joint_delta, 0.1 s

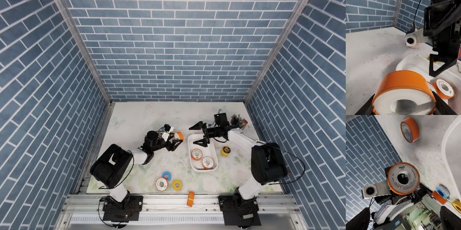R joints 13 97 61 -20 -65 65, 324 -77 161, 3 93 -36, -49 -30 -82, 92. L joints -30 97 34 49 31 -11, 328 14 130, 45 -87 -21, -81 -50 31, 70. Camera -115 50 901, 63 -1 -78, 0 -100 1

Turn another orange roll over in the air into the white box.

R511488462629475584501 L500534497636527474460
